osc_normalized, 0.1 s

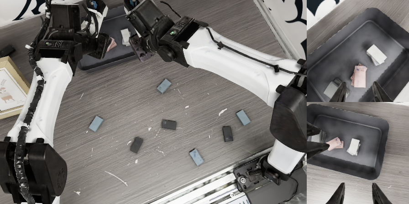R 466 -112 125, 55 9 -83, 17 -98 0, 40. L 544 -8 83, 41 -47 -78, -74 -67 2, 40. Camera 147 -5 760, 22 -10 -97, -40 -92 0

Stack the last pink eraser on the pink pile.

[0.000, 0.000, 0.000, 0.000, 0.000, 0.000, 0.10, -0.057, 0.074, 0.020, 0.006, 0.007, 0.053, 0.10]
